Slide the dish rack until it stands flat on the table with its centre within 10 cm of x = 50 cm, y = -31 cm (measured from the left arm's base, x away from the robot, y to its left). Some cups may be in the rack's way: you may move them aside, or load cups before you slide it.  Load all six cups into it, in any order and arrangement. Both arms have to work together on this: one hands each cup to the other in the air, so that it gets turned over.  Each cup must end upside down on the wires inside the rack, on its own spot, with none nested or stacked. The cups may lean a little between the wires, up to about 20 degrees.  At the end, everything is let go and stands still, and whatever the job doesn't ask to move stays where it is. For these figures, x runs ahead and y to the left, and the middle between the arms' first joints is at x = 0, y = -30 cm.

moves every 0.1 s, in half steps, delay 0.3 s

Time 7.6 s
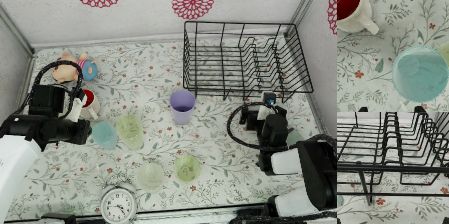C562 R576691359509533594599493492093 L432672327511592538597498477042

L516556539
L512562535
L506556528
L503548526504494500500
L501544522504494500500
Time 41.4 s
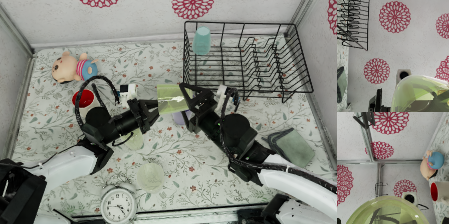C562 R506644340436502577501600498093 L495652339588496548495400502007

R500500500500500500460
R500500500500500500472
R500504500498500498478
R500504500498500498478
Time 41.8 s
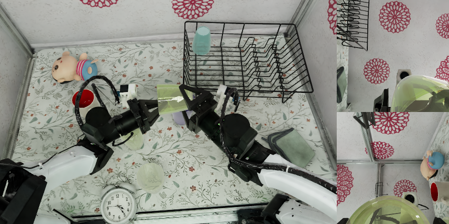C562 R506643341436501577501600499071 L495652339588497548495400502007

R500504500498500498478
R500504498 L500500500500500500529
R500504498 L500500500500500500529
L500500500500500500522
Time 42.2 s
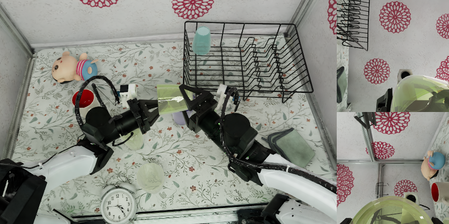C562 R506643341436501577501600499071 L495652339588497548495400502007

R500492498 L500508500
R500490498 L500510500
R500490498 L500510500
R516492505 L476512495496498506500
